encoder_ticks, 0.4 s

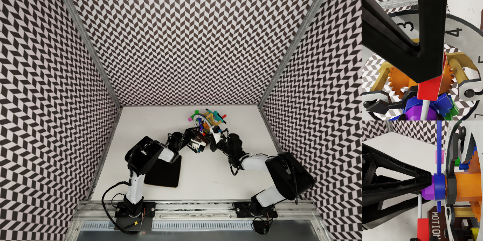R joints 24 89 29 46 -20 -3, 356 -81 137, 70 67 -25, 69 -73 -4, 9. L joints -37 115 49 67 11 99, 401 -34 146, 67 -74 -1, 10 11 -99, 24. Camera -120 56 881, 63 1 -78, 0 -100 -2
2318,3061,2381,2566,1820,2012,9,1628,3361,2600,2810,2171,3174,24

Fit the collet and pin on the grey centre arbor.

2321,3067,2391,2562,1823,2013,0,1625,3358,2605,2808,2170,3173,0
